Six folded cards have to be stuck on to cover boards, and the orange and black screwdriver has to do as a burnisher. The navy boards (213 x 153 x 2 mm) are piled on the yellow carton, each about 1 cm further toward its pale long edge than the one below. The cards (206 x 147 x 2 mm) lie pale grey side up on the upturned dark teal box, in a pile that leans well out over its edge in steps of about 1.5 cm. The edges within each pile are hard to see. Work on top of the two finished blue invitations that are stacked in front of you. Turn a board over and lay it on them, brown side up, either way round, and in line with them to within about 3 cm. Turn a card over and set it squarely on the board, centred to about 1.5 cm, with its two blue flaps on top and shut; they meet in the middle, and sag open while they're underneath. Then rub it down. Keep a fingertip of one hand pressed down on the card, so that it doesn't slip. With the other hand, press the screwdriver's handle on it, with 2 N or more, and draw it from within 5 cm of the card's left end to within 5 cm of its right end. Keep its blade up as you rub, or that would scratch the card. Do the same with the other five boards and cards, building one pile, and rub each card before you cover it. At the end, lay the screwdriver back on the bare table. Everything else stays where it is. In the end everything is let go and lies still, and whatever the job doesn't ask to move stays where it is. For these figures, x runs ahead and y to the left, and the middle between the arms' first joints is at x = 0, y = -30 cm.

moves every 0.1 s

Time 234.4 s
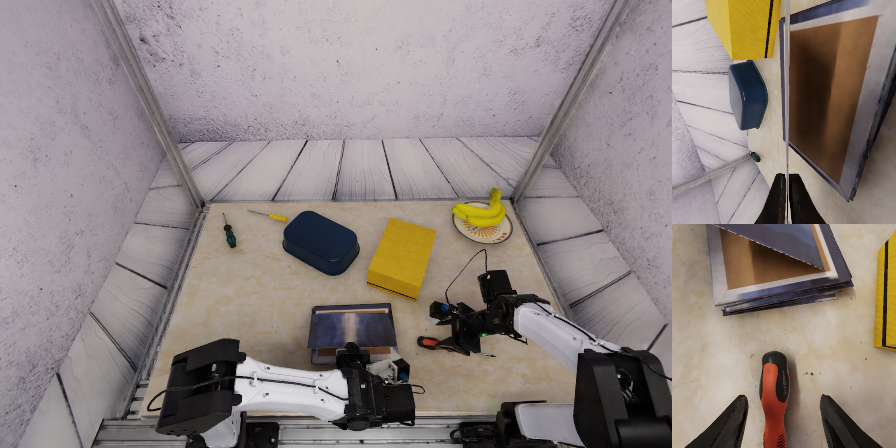C548 R559706340438578511518501598055 L503691326496554584502584446001

R483526504500501499500 L514522500500500494499
R488522502500501498500 L513525502500500493514
R491518501500501498500 L510530503499500495513
R496511502 L507536503498500497510
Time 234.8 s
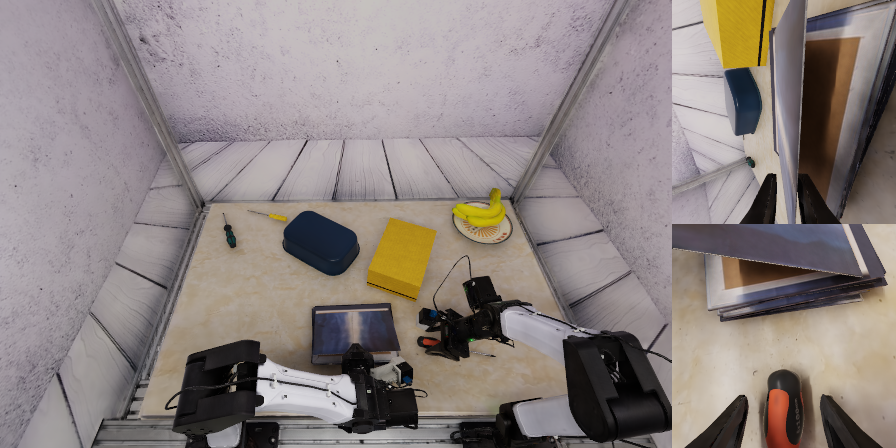C548 R555712339438578507516503599055 L506698327498552585504585448013

R498508502 L505535503498500499500
R500505502501501498487 L502529503498500500500
R501505501501501498487 L500523503497499500500
R501504501501501498492 L496515500497498500500
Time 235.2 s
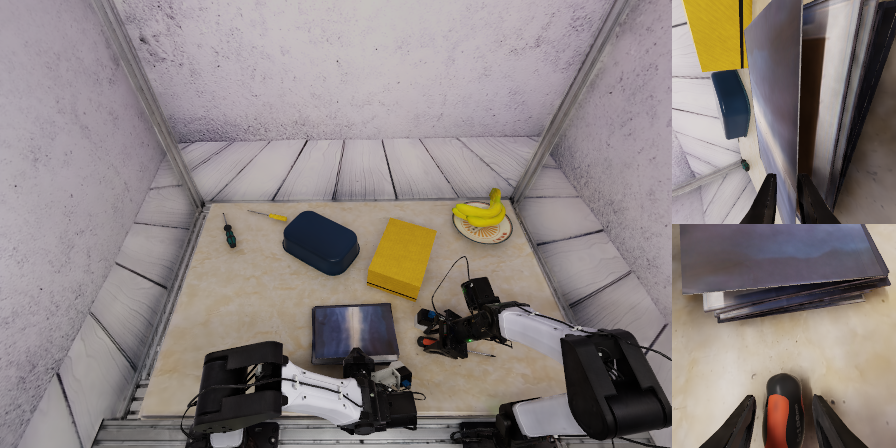C548 R554713339438578508517503599043 L506706328497552585503585448013

R501504501 L492511497497497500500
R501504501501501498460 L491509489497497501500
R501503500500500498460 L490507482497497501500
R502501496497501498470 L493507473488503507500
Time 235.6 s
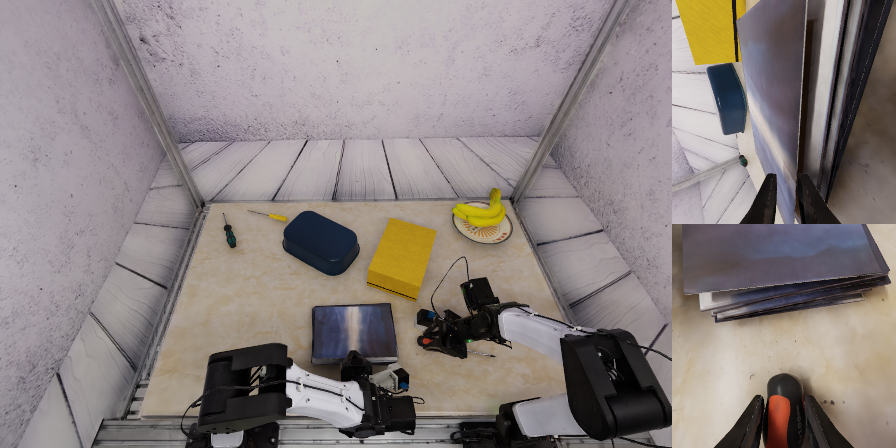C548 R554713339439579509517503598030 L504707325494553585501585447013

R504501491494502497470 L497505468480509511500
R500490493492504495470 L497495487470510505500
R496480495491505492490 L495484505464510498500
R479467504492505489490 L486486524469502492486
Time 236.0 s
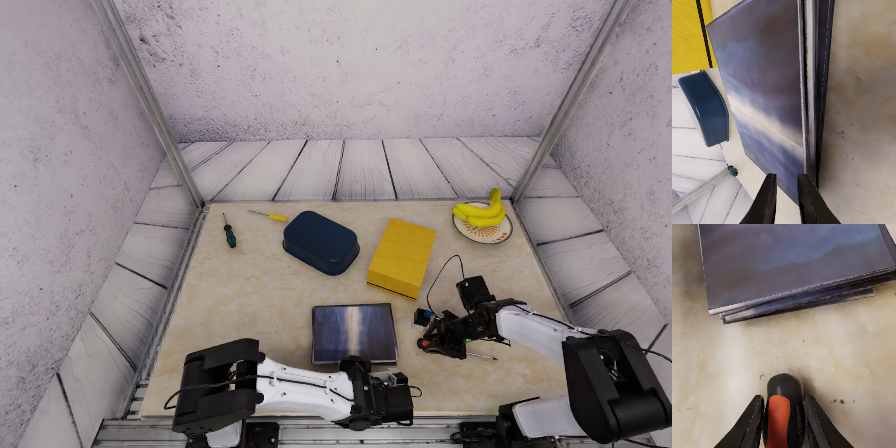C548 R554713337442581505519508598030 L503705323496568573494573432013

R464456516497504489490 L481499532477498492486
R444458520498502488490 L488518515484501496500
R435468518497502487490 L496527501489503499500
R431486511494503484490 L505524493492505497500
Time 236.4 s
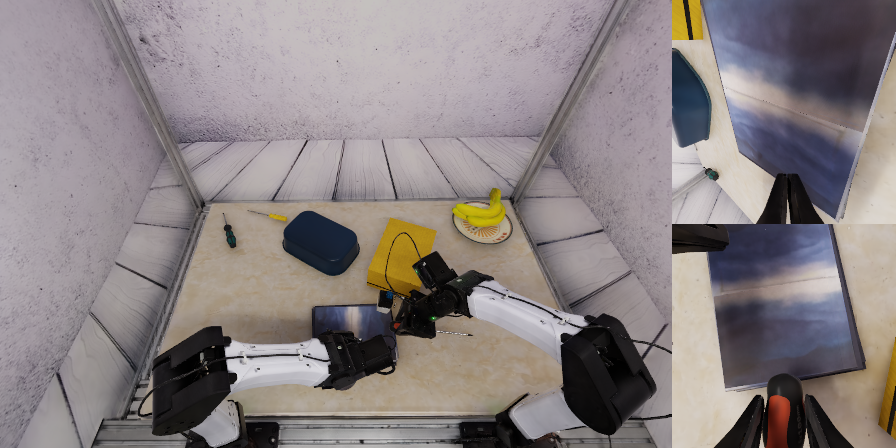C548 R531699343452588502514505599030 L495705332494579561502561421000

R432495508494505482490 L508521494495504496500
R433497507497506482490 L505521493495503497500
R433497508499506483490 L503520492495502498500
R432495510502505489490 L501517492496502498500
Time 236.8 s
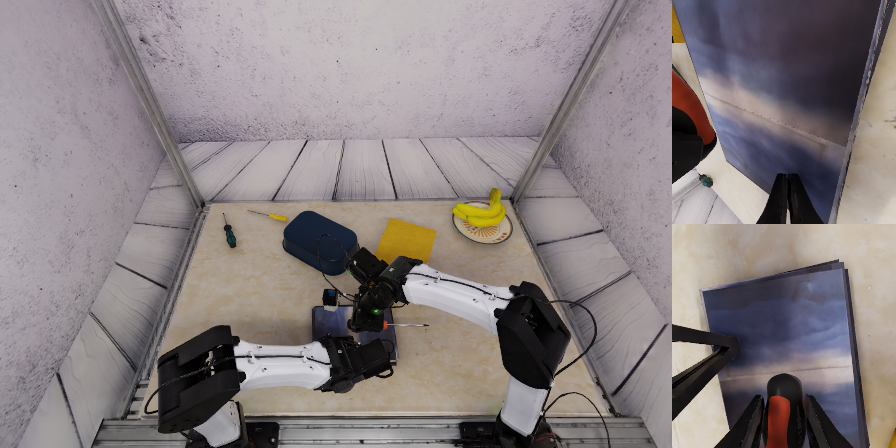C548 R504698345466594499513506599030 L495710332495580560500560420000

R432494512504503493490 L500515491496502498500
R452499510504502497490 L501511492496502498500
R468503509503502499490 L503508492496501497500
R490509505 L503508492496501498500
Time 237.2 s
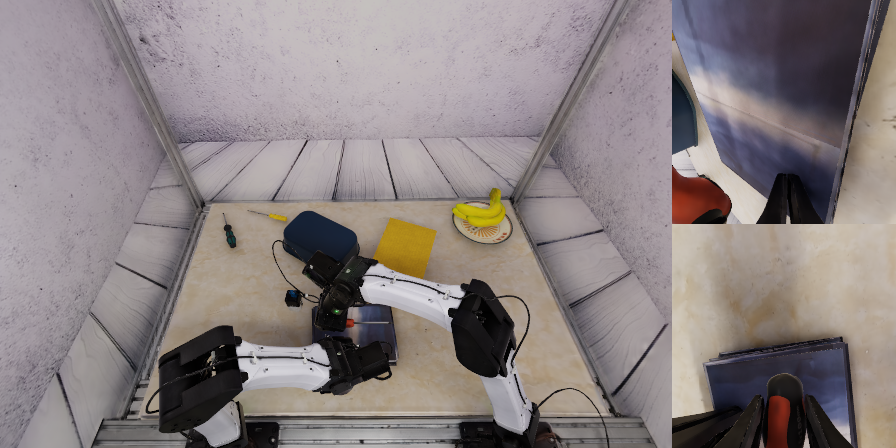C548 R487700346469595502512502599030 L494711331495580560500560420000

R496510506 L503508492496501497500
R498511507 L503508492496501497500
R498514507 L503508492495501497500
R501517504 L503507493495501498500
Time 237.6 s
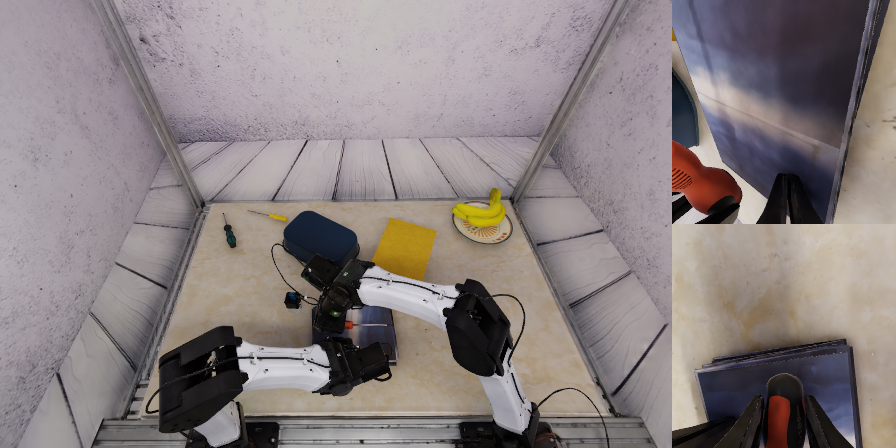C548 R487702346469595502513502599030 L494711331495579561500561421000

R503517502 L503507494495501498500
R504513502500500500490 L502506494495501498500
R503508503 L503506494495501498500
R503507503 L503506494495501498500
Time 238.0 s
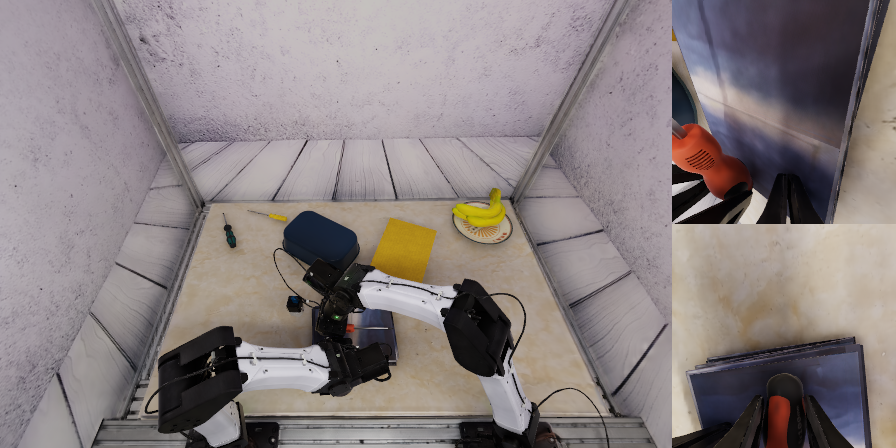C548 R488706346470595502514502599030 L494711331495579561500561421000

R503507503 L502506494495501499500
R503507503 L502506494495501499500
R503507503 L503506494495501499500
R503507503 L503506494495501499500
R503507503 L503506494495501499500
R503507503 L502506494495501499500
R503507503 L503506494495501499500
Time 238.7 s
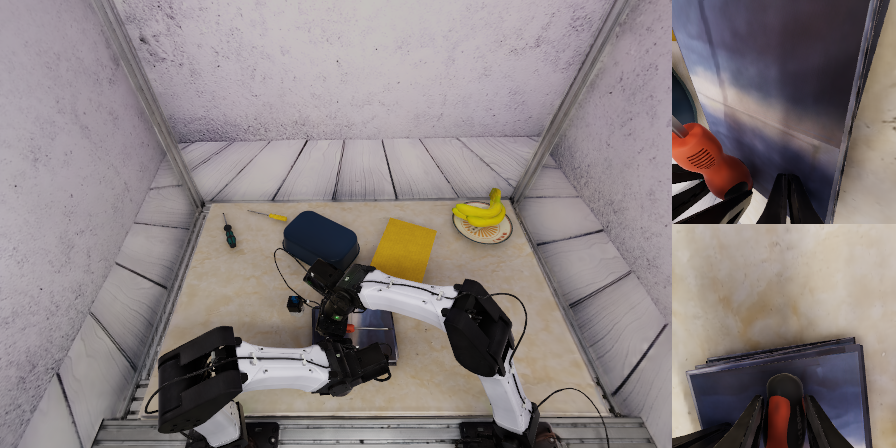C548 R488706346469595502514502599030 L494711331495579561500561421000

R503507503 L503506494495501499500
R503507503 L503506494495501499500
R503507503 L503506494495501499500
R503507503 L503506494495501499500
R503507503 L502506494495501499500
R505507503 L503506494495501499500
R506506504501499500490 L503506494495501499500
R513507504 L503506494495501499500
R521507504501498499490 L502506494495501499500
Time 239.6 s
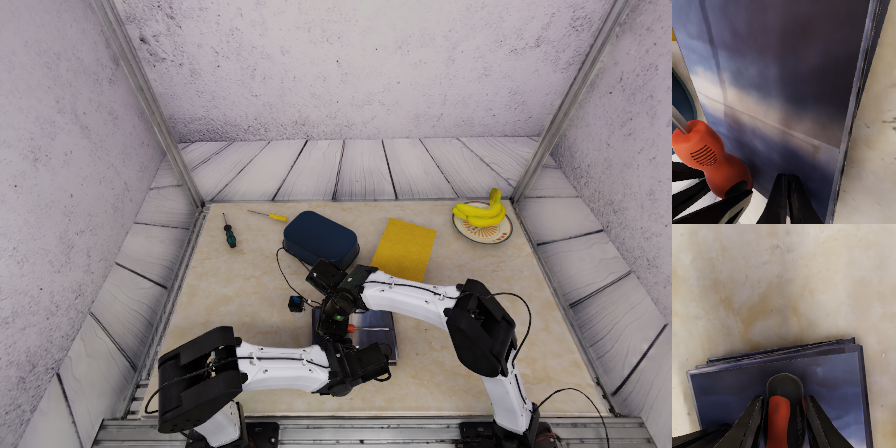C548 R488706346466594502513502599030 L494711331495579561500561421000

R531507504501497498490 L502506494495501499500
R540507504500498496490 L503506494495501499500
R549507504500499493490 L503506494495501499500
R553507503499499491490 L502506494495501499500
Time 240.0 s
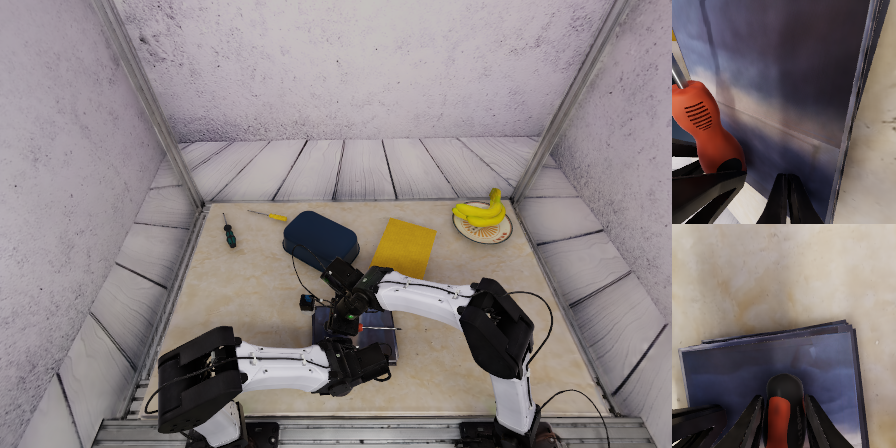C548 R494706347461592502510502599030 L494711331495579561500561421000

R553507501499499491490 L502506494495501499500
R553507499499499491490 L502506494495501499500
R554507498499499491490 L502506494495501499500
R554506497499500491490 L502506494495501499500
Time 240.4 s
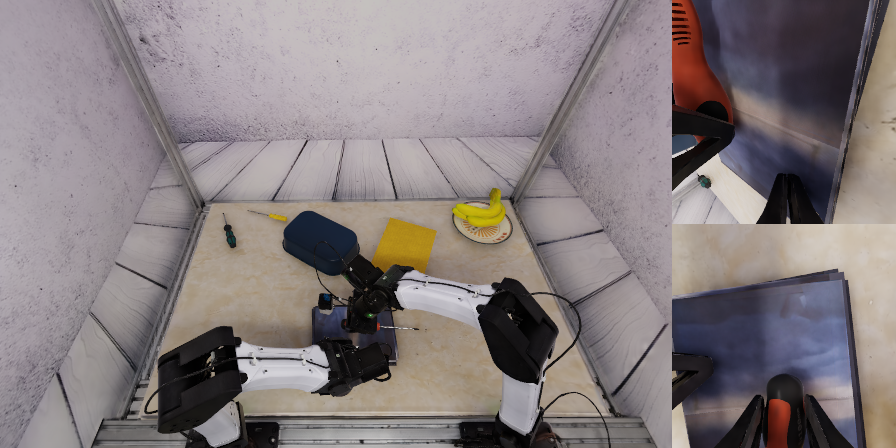C548 R505706348462592503510501599030 L494711331496579561500561421000

R553506497498500492490 L502506494495501499500
R552506496498500492490 L502506494496501499500
R553506493497501491490 L502506494496501499500
R555506490495501490490 L502506494496501499500
